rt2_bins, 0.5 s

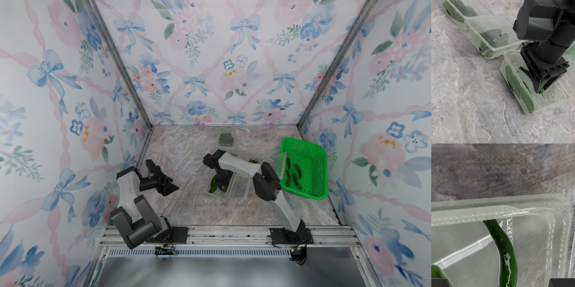R 222 23 23, -5 -22 -97, -34 -91 22, 27. L 204 281 128, 45 -79 -41, -70 -60 39, 74. Camera -126 59 886, 62 1 -78, 1 -100 -1

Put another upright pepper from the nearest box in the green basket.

0 128 128 128 128 129 126 182 128 128 128 128 128 128 0
